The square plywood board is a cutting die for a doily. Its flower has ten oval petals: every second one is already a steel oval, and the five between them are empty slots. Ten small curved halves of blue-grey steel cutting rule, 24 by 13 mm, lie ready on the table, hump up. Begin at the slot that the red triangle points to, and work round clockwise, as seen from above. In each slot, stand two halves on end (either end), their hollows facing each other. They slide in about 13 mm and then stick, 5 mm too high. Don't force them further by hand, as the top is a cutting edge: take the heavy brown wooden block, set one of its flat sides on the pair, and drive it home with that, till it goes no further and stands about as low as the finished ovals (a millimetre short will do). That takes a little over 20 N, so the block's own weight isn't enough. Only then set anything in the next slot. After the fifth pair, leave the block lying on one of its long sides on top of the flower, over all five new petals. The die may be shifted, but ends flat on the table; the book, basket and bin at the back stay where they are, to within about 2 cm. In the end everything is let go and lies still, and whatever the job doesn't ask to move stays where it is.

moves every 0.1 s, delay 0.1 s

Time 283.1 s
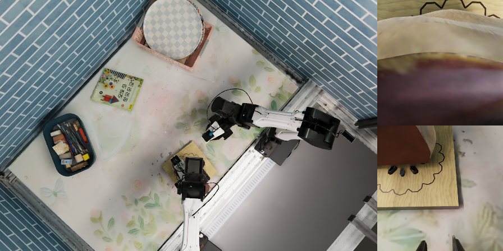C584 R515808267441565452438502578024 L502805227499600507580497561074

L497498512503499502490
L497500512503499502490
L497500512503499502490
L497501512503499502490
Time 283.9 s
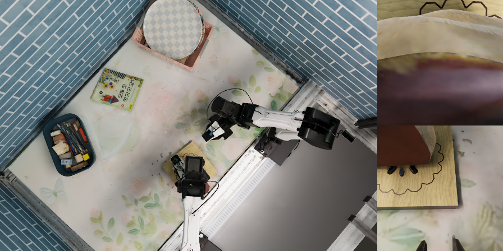C584 R515808267441565452438502578024 L502805227499600505579498561074

L496527496493499503490
L495535488489499503490
L494544480486499504490
L494546475484499504490
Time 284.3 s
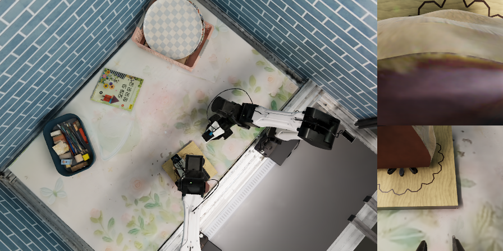C584 R515808267441565452438502578024 L502807228499600503579499561074

L494551470482499504490
L493554467480499504490
L493557464479499504490
L493556464479499504490
L494553465480499504490
L494552467481499504490
L494552467481499504490
L494552467481499504490
L494552467481499504490
L495542476486499504490
L495534483489499504490
L495530488491499503490
L495529489492499503490
L495525492494499503490
L496521495495499503490
L496518497497499503490
L496516499498499503490
L496513501499499503490
L495511503500499503490
L496509504501499503490
L496506506502499503490
L496506506502499503490
L496506506502499503490
L496506506502499503490
L496506506502499503490
L496506506502499502490
L496506506502499502490
L496506506
L497506506
L497506506
L497506505
L497506505
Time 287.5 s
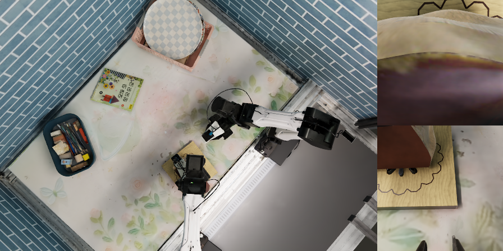C584 R514808267441565452438501578024 L502807228498600504579499561074

L497505505
L497505505
L497506505
L497506505
L497506505
L497505505
L498494502
L499483500500500500490
L499470500498499500490
L499457500496499499490
L500458497496499498490
L502464491496499497490
L502475484495500497490
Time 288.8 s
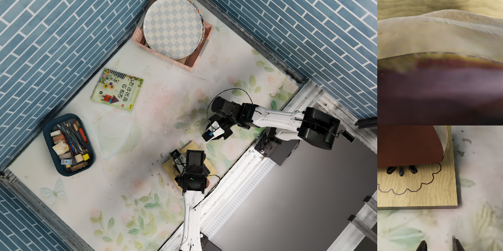C584 R515808267441565452438501578024 L501802233496600506579500561074

L502480479493500497490
L502480480494500497490
L502480484496500497490
L503480487497500497490
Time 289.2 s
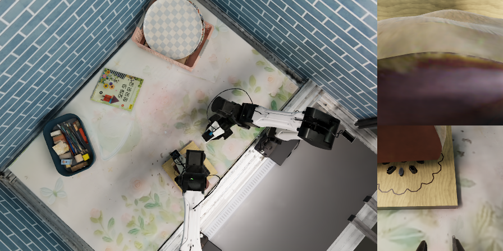C584 R515808267441565452438501578024 L501801231496600503579502561074

L503483489498500497490
L503486489498500497490
L503490489
L501494490
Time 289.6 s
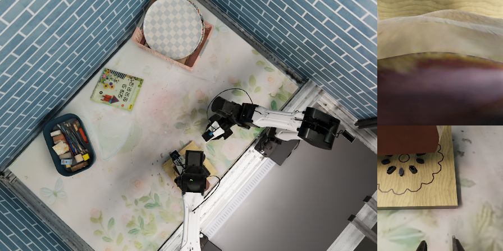C584 R515808267441565452438501578024 L502797230498600502579500562074

L501498495
hold
L500502501
L500502502
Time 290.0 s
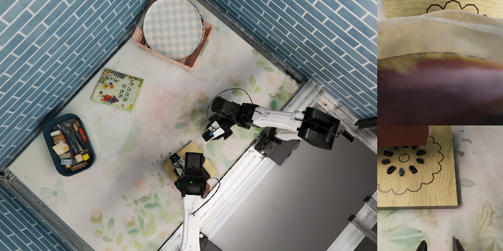C584 R515808267441565452438501578024 L502796228499600500579501562074

L500502502
L500502502
L500502502
L500502501
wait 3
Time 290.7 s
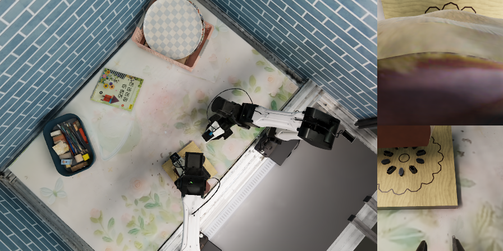C584 R515808267441565452438501578024 L502796229499600501579500562074

hold
L498508505501500500490
L496514511502500500490
L494519515503500500490
L494523516503501500490
L495525514
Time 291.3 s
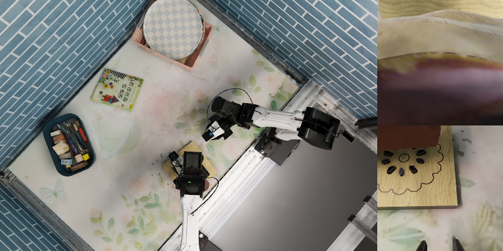C584 R515808267441565452438501578024 L501796231499600505578497563074

L498526509
L499524505497501501490
L500521502496501501490
L500520500495501501490
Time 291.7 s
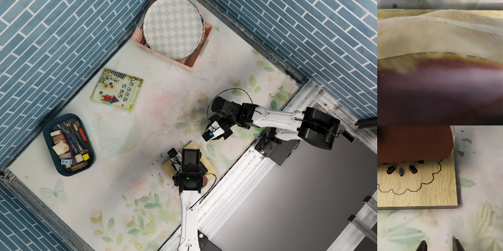C584 R515808267441565452438501578024 L500801234499600506578497563074

L500520499495501501490
L500518499495501501490
L500517499495501501490
L500516499495501501490
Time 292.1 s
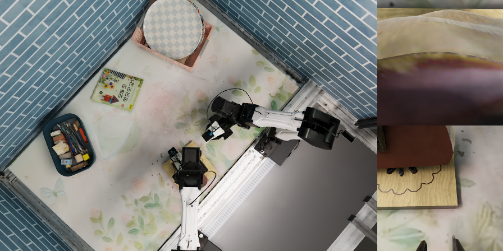C584 R515808267441565452438501578024 L500803234499600503578499563074

L500514499496501501490
L500512499497501501490
L500510499
L500509499
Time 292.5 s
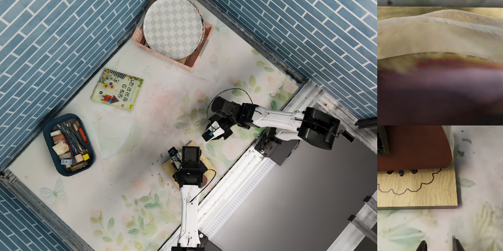C584 R515808267441565452438501578024 L500805234499600502578499563074

L500509498497501501490
L500510497497501501490
L500509498497501501490
L500507498
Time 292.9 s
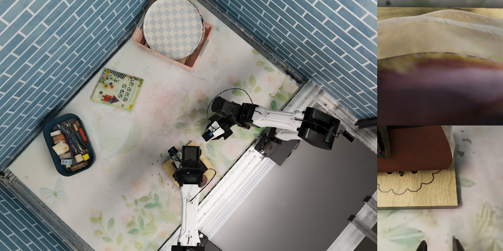C584 R515808267441565452438501578024 L500806235499600501578500563074

L499504498
L499503498
L499503498
L499503498
L499503498
L498503498
L498502498
L499502498
L499502498
L499502498
L499502499
L499502499499500500520
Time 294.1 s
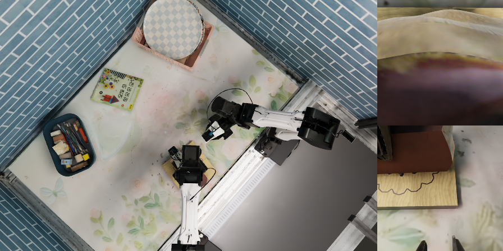C584 R515808267441565452438501578024 L500806235499600501578500562074

L499502499499500500520
L499502499499500500518
L502502498
L503502498
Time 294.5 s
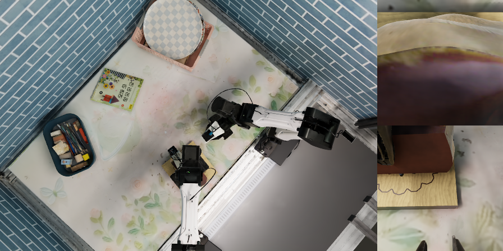C584 R515808267441565452438501578024 L499806235497600501579502562093

L504502498
L504495498
L503487498
L502474499
L502462499
L503453497
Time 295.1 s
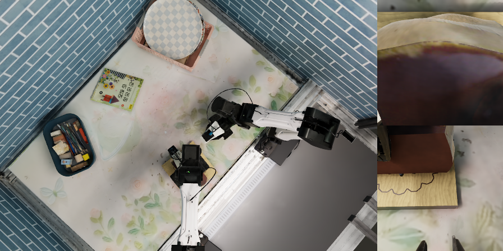C584 R515808267441565452438501578024 L499803236497600501579501562093

L502448493
L502461491
L502477489
L502491487497500499500
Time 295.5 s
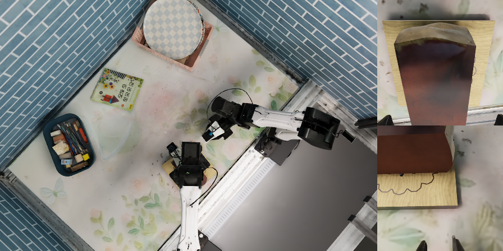C584 R515808267441565452438501578024 L499790238498600503579500562093

L502494489
L502494493
L501494494
L501494495
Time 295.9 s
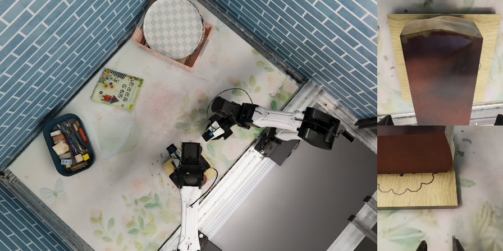C584 R515808267441565452438501578024 L499790236498600500579502562093

L501495496
L501497497
hold
hold
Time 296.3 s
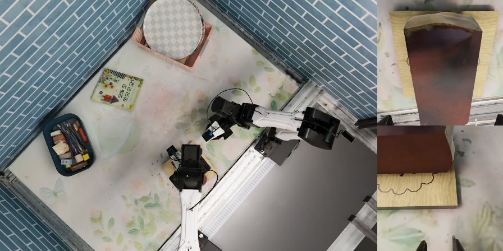C584 R515808267441565452438501578024 L499788235498600501579501562093

hold
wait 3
L488501493
L475501485
L468500481
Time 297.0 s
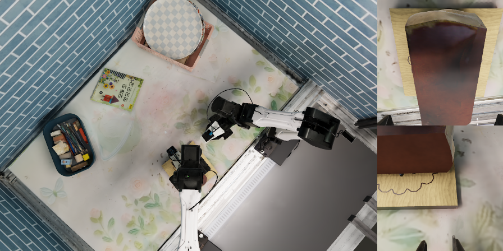C584 R515808267441565452438501578024 L498789233499600499578502562093

L464496482
L465496483503503500500
L468497484502504500500
L466498483502504500500
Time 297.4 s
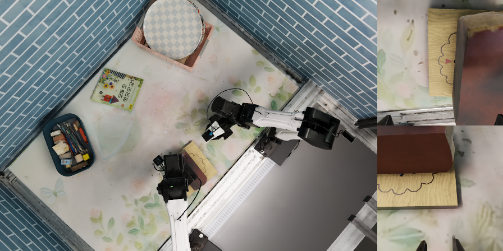C584 R515808267441565452438501578024 L487788225499600499577502564093

L467499484502504500500
L469499484502504500500
L479499491502504501500
L483499494502504501500
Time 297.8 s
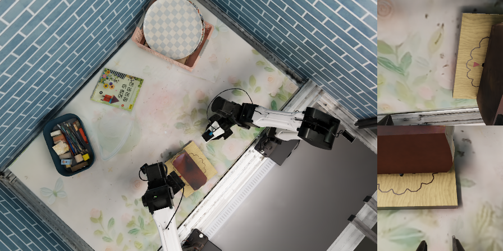C584 R515808267441565452438501578024 L476788218499600499576501565093

L484499495502504501500
L483499494502503501500
L483498494502502501500
L487498496502503501500
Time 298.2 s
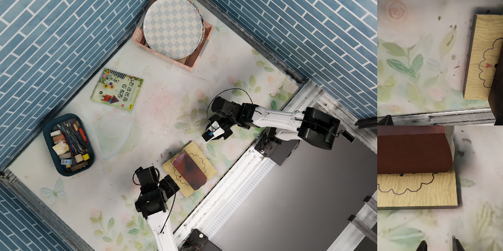C584 R515808267441565452438501578024 L472788215500600499577501564093

L489499498502503501500
L490499498
L490499498
L490499498
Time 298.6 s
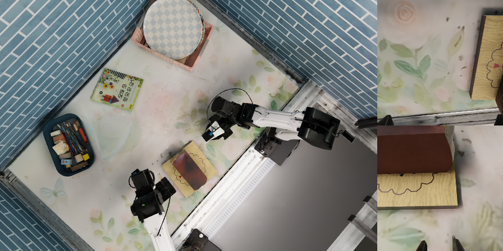C584 R515808267441565452438501578024 L469788214500600499578501563093

L491499499
L493499500
L496499502
L497499503
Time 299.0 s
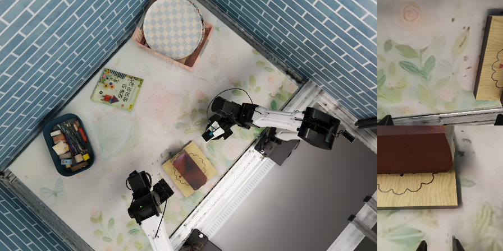C584 R515808267441565452438501578024 L467788212500600499578501562093

L497499503
L497499503
L497499502
L498499502
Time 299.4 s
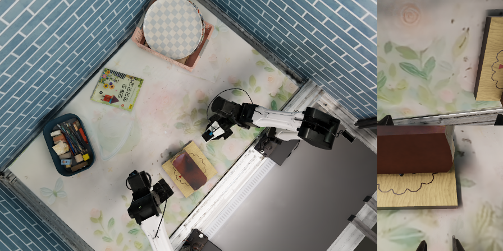C584 R515808267441565452438501578024 L467788213499600500579501562093

hold
hold
hold
hold
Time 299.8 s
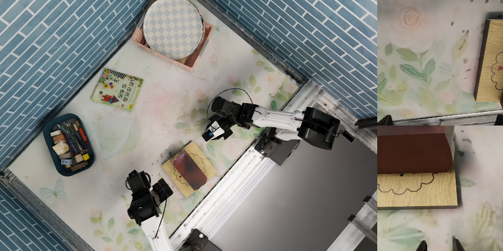C584 R515808267441565452438501578024 L466788213499600501579501562093

hold
hold
hold
hold
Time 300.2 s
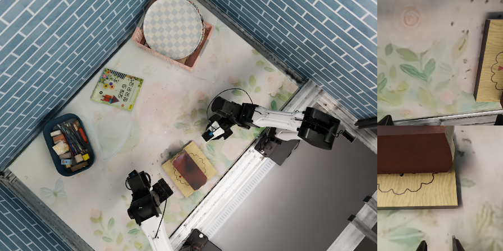C584 R515808267441565452438501578024 L466788213499600501579501562093

hold
hold
hold
hold
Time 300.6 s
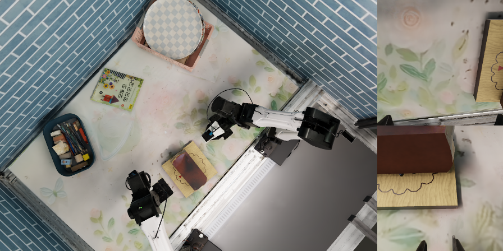C584 R515808267441565452438501578024 L466788213499600501579501562093

hold
hold
hold
hold
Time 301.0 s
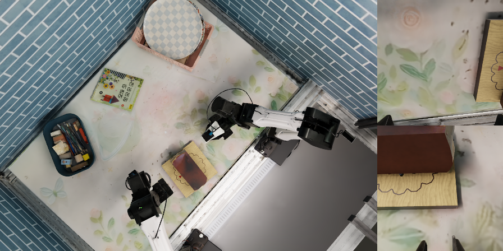C584 R515808267441565452438501578024 L466788213499600501579501562093

done
